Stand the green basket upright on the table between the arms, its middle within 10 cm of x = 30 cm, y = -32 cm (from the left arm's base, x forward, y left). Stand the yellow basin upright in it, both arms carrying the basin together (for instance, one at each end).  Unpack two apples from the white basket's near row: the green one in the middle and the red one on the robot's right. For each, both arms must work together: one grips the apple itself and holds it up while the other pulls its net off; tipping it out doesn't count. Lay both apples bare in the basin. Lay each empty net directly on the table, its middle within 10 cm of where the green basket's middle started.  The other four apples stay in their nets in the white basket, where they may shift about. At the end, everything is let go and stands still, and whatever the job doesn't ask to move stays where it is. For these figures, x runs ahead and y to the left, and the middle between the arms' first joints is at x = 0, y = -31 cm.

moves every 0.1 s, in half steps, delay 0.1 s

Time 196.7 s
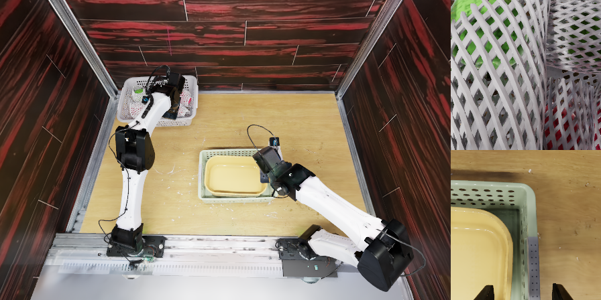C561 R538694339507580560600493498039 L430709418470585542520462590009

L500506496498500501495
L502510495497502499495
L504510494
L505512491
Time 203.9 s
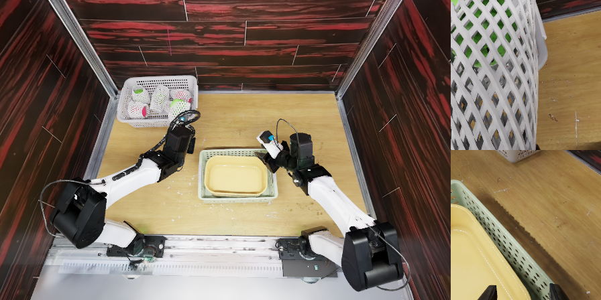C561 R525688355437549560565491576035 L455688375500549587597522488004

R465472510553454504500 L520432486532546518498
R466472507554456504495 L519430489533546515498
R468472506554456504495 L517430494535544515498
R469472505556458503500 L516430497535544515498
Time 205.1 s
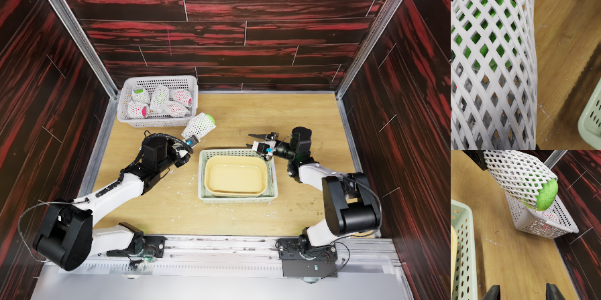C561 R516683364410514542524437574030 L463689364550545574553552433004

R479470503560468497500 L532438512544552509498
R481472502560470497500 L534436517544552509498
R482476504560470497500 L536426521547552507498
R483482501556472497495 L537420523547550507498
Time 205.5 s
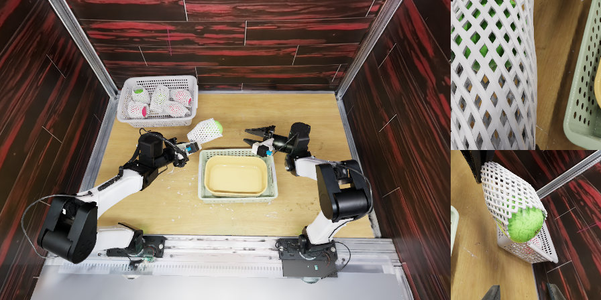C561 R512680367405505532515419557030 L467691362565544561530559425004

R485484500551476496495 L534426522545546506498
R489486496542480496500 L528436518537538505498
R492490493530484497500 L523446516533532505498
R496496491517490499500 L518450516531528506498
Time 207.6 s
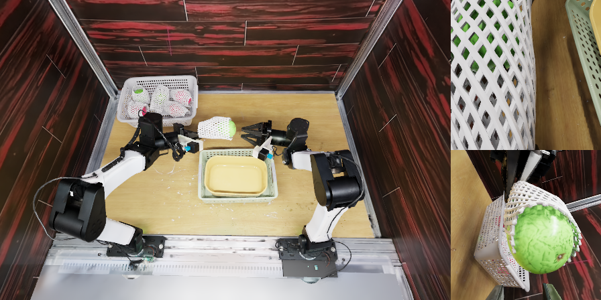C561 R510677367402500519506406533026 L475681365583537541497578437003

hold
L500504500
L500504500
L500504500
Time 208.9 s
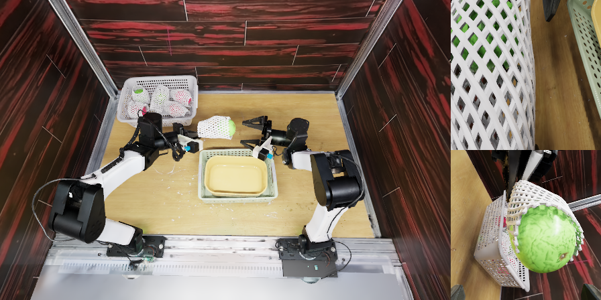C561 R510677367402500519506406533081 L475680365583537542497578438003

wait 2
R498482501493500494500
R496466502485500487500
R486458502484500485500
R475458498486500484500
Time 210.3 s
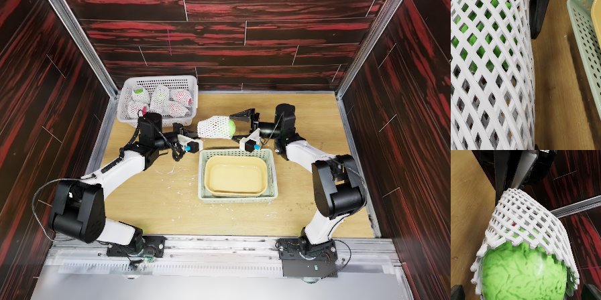C561 R499672370402511519498409541081 L475680365583537542497578438003

R475500507
R474502505
R474500505
R476498505
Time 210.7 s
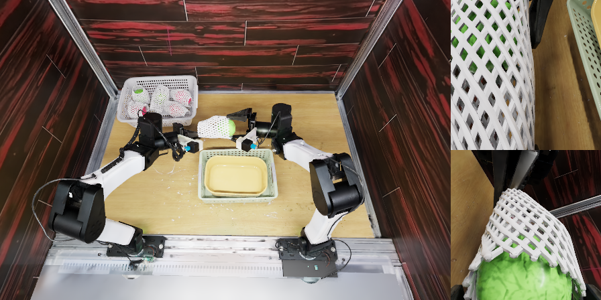C561 R497673370402511519498409542081 L475680365583537542497578438003

R482494504
R488494503
R492494502
R492496502
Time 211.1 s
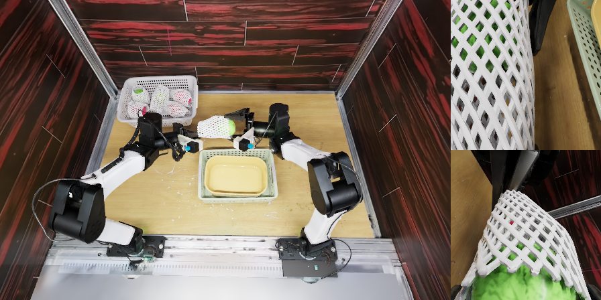C561 R495673371403511519498409542081 L475680365583537542497578438003

R492496502
R494496501
R496498500
hold
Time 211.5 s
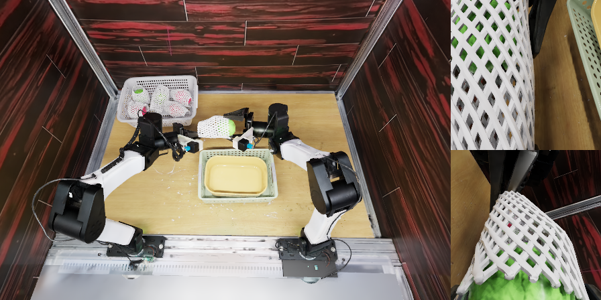C561 R494672371402511520498409542081 L475680365583537542497578438003

R500498500500500500495
R500500500500500500495
R500500500497500499494
R500502500497500499494
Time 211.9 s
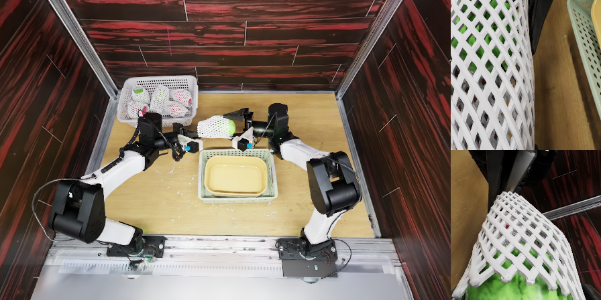C561 R494672371402510520499409541076 L475680365583537542497578438003

R500502500497500499494
R499504498497500499494
R501504497497500499494
R499502498499500498494
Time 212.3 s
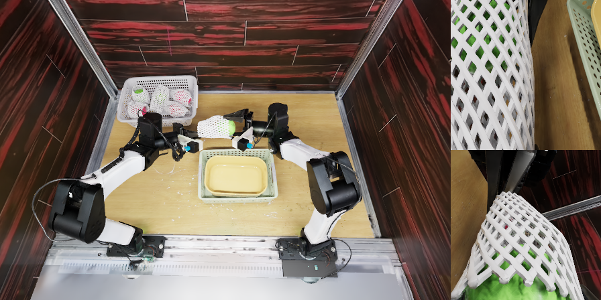C561 R494672371402510520499409541067 L475680365583537542497578438003

R502502499500500500494
R500500500500500500494
R500498500502500499494
R500498500502500499494
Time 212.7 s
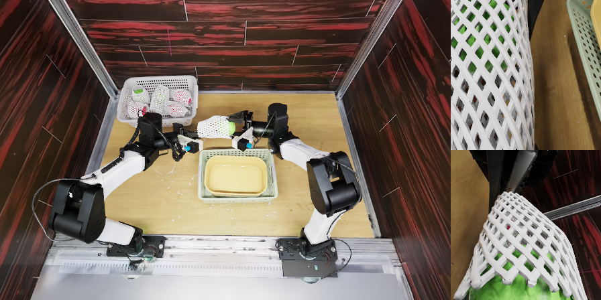C561 R494672371403511519498409542059 L475681365583537542497578438003

R500498500503500501494
R500498500503500501494
R500498500503500501494
R500498500503500501495
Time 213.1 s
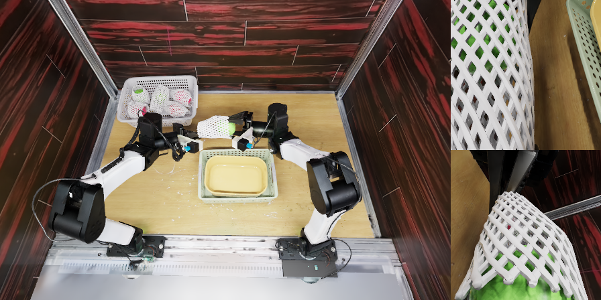C561 R494673371403511519498410543054 L475681365583537542497578438003

R500498500503500501495
R500498500503500501507
hold
hold
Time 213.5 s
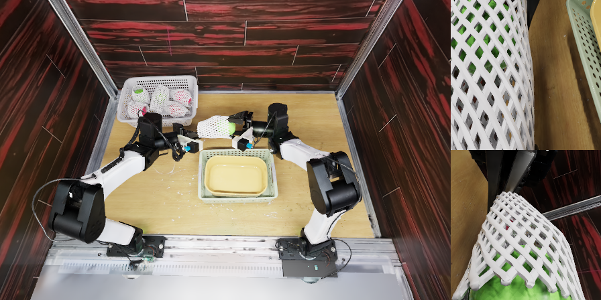C561 R494672371403510520499409541054 L475681365583537542497578438003

hold
hold
R502504499
R502504499
R502504499
R502504499
R502504499
R502504499
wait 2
L485502505
L468502506
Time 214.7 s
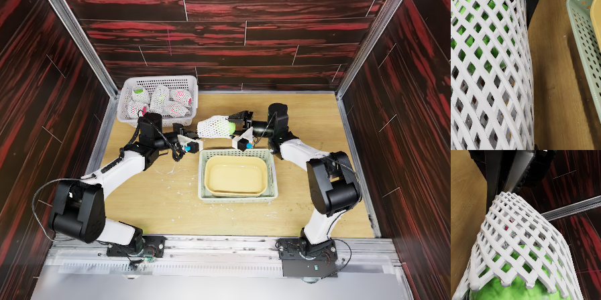C561 R494672371402510520499409541054 L475681365583537542497578438003

L451504509
L445508510
L443508511
L443506511
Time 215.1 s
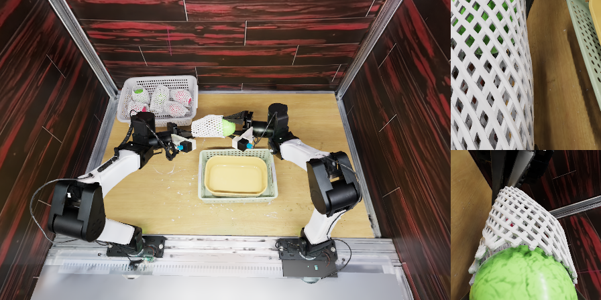C561 R494672371402510520499409541054 L468681367583536542497578438003

L445508510
L448508506
R503528501485504491500 L469506503
R507556501475508483500 L486504502
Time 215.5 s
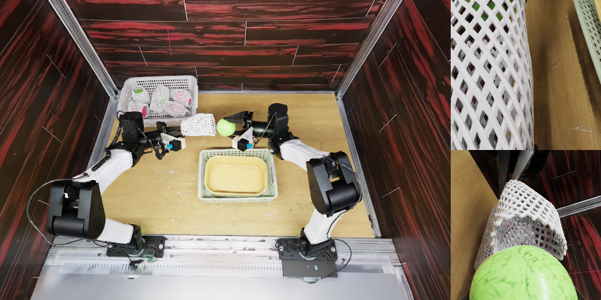C561 R494672371403511520499409542054 L459682368582536544498579438003

R520562486466514474500
R531556472463520467500 L502502504
R538544458464522464500 L501502506
R542526452467522462500 L498502505
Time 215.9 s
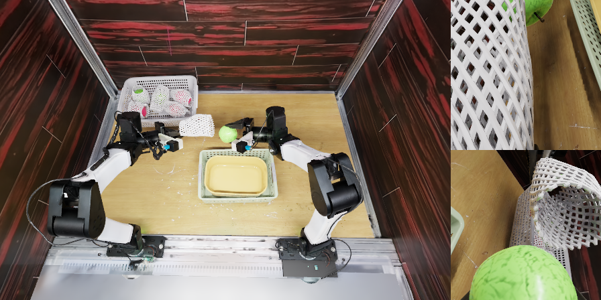C561 R497682369406526522491419558054 L458682368583536542497579439003

R544524451469522461500 L499502503
R543534450466522459500
R544538447464522459500
R540534444464522459500
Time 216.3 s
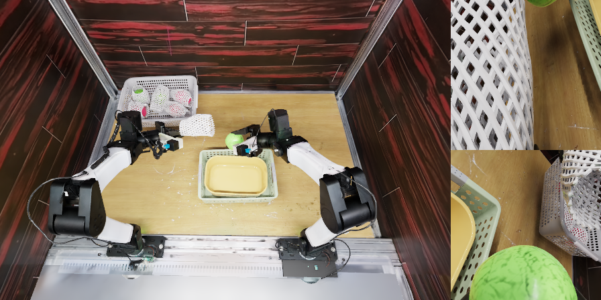C561 R503686362415546526485432571054 L458682368583537542497578438003

R541528446465522461500
R542522448466522460500
R541518450467522462500
R540512453467522462500
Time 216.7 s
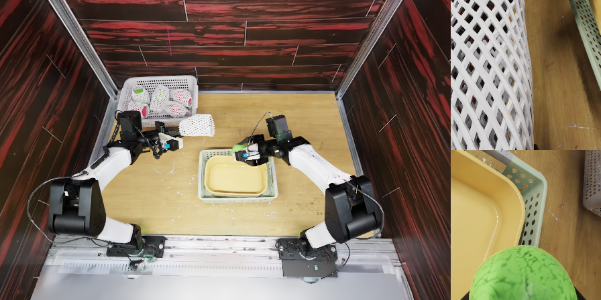C561 R509694354429566523481450585054 L458682368583537542497578438003

R540510453468522464500 L518508505508504503498
R540508453468522464500 L535516510516510506498
R536508459472522467500 L551522516524514509498
R533504465474522468500 L561520518532516512498
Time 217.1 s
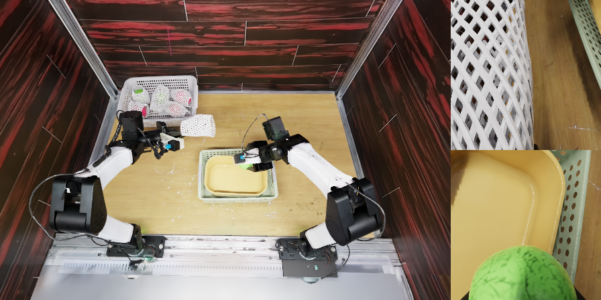C561 R514698348444581516483469594054 L460684369584537540495579439003

R519512480482520475500 L561514523536516512498
R507522492488516479500 L559508528539514513498
R500546500493510485500 L538502525531508510498
R495562502496506491500 L519496518523502507498
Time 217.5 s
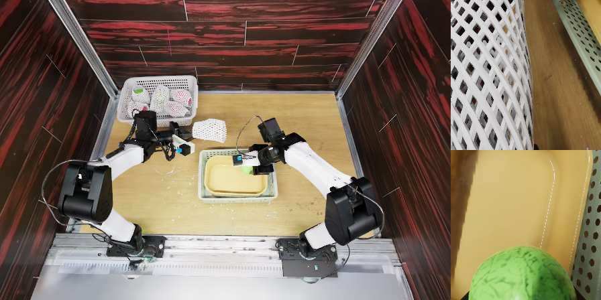C561 R517702345456589513488480597054 L469688371586536535485585449003

R495546504500504496500 L506494513515498504498
R496542500501502497500 L502494510511498504498
R496532500502500499500 L503496507508496503498
R496536495499500498500 L503496507508496503498
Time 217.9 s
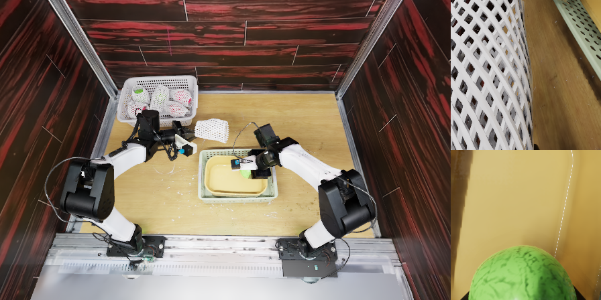C561 R517711344459591511489483598054 L470688372586535536483587454003

R497536493 L504498505505498502498
R496526495499498498500
R498518495499498498500
R498514496
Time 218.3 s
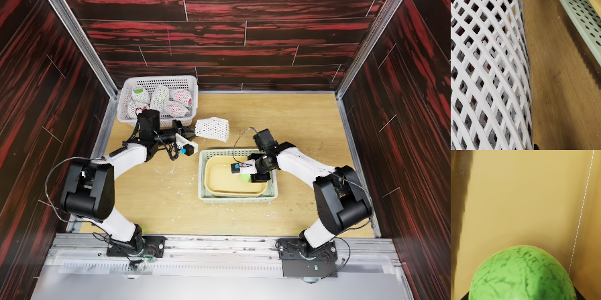C561 R517717343460591509489486598054 L471688373586535538483588456003

R500514491497498497500
R500516491
R500516491497498497500
R501514488
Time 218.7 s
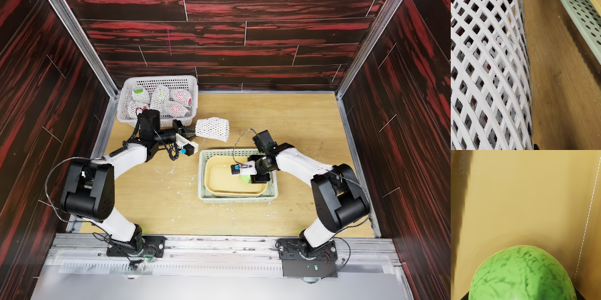C561 R518719342461592508489487599054 L471688373586535538483588457003

R500508491
R498504495
R497500497
R497500497
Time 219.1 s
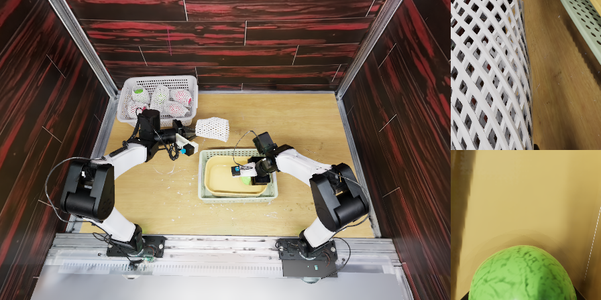C561 R518720341461592507489488599054 L471688373586535538483588457003

R498500496
R498500495
R498500496
hold
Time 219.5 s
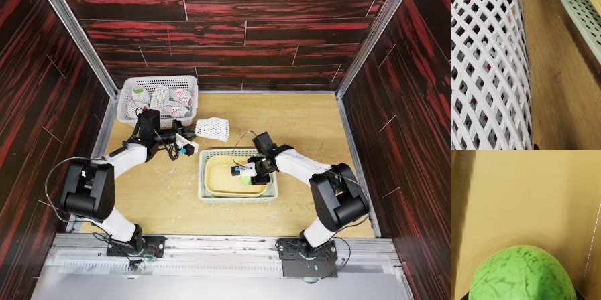C561 R518720341461592507489487599054 L471688373586535538483588457003

hold
hold
R501500497497500499514
R501500497497500499514
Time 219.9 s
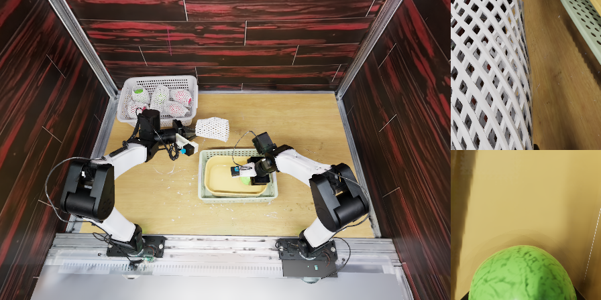C561 R518720341461592507489487599057 L471688373586535538483588457003

R501500497497500499508
hold
hold
hold
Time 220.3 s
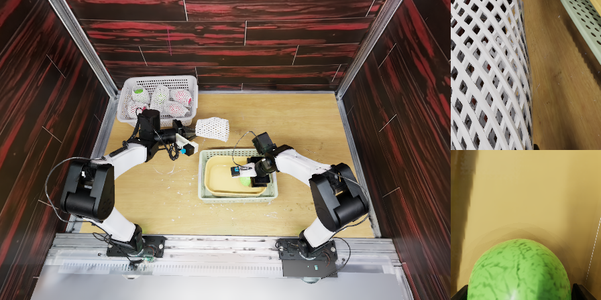C561 R518721341462592507488488599067 L471688373586535538483588457003

R502468504
R503438503
R503412507
R507398506503502503500
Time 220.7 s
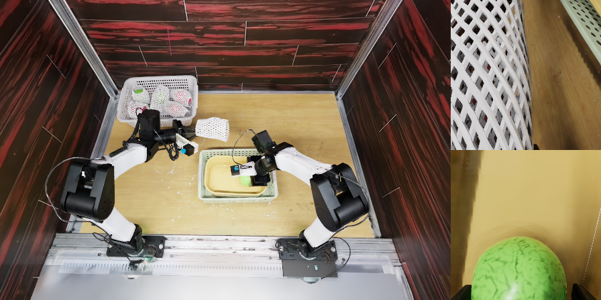C561 R518717341462592505488490599067 L471688373586535538483588457003

R499402518500508509500
R490414527493514514500
R482424537487520519506
R473430543482522524506
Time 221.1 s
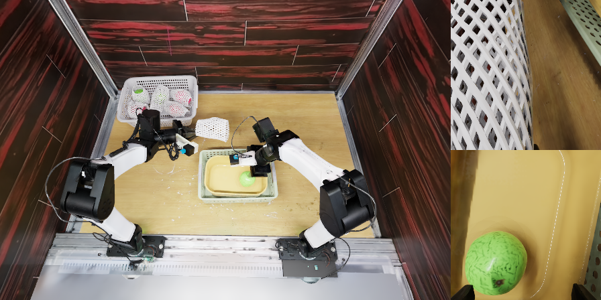C561 R516702346459591508491487599068 L471688373586535538483588457003

R470438545479524525507
R469438543479524525500
R467436544478524528505
R468432545478524528500
